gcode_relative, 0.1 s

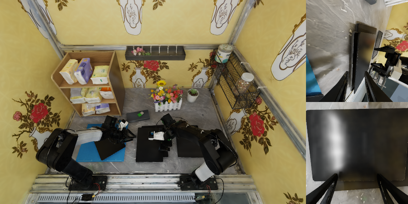R 221 -102 42, 0 43 -90, 100 -1 0, 88. L 250 78 53, 7 -79 -61, 8 -61 79, 35. Camera -136 -64 882, 64 1 -77, 0 -100 -1

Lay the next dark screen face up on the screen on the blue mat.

T1 G91 G1 X0.0 Y0.0 Z0.0 A0.0 B0.0 C0.0 S88.8
T2 G91 G1 X-0.5 Y-0.8 Z-2.3 A0.0 B0.0 C0.0 S34.5
